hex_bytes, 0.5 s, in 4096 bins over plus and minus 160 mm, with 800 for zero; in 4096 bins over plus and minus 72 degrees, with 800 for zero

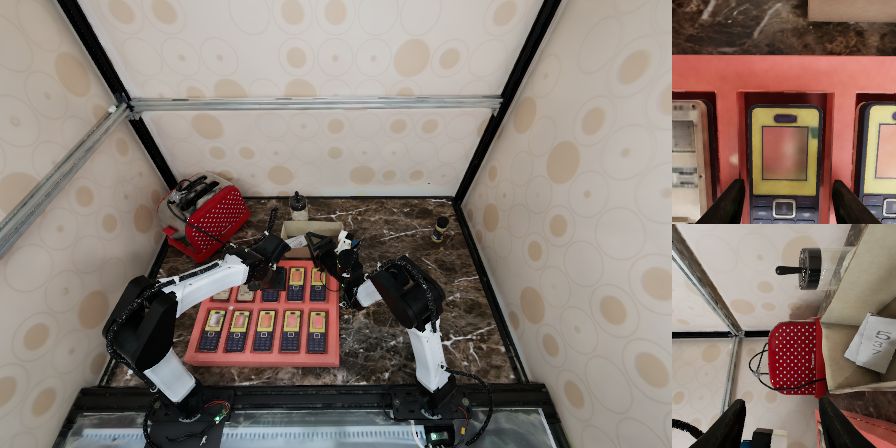R -75 745 554, -65 0 76, -1 100 0, 56. L -194 817 445, 0 95 33, 100 0 1, 61. Camera 885, 0 77 64, 100 0 0

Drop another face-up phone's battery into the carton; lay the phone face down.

8008008008008008006758428137068028008139BF
